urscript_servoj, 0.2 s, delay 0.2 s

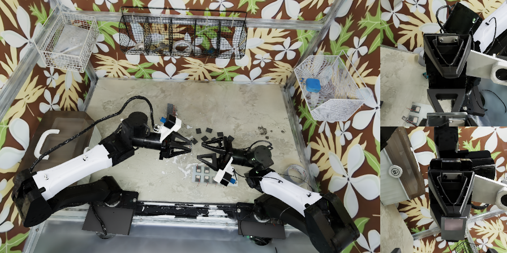R joints 34 57 13 62 -54 -61, 135 -42 273, -1 99 16, 26 -15 95, 65. L joints -44 54 38 2 45 -5, 141 12 289, 1 -98 -18, -96 -6 26, 28. Camera -169 -16 926, 52 3 -85, 9 -100 2
servoj([0.5979, 1.0012, 0.2285, 1.0739, -0.9341, -1.0709]) # right
rq_move(72) # right
servoj([-0.7631, 0.9346, 0.6616, 0.0344, 0.7771, -0.0895]) # left
rq_move(175) # left

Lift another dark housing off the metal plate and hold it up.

servoj([0.5979, 1.0012, 0.2285, 1.0739, -0.9341, -1.0721]) # right
servoj([-0.8318, 0.9715, 0.6488, 0.0922, 0.7142, -0.1090]) # left
rq_move(214) # left
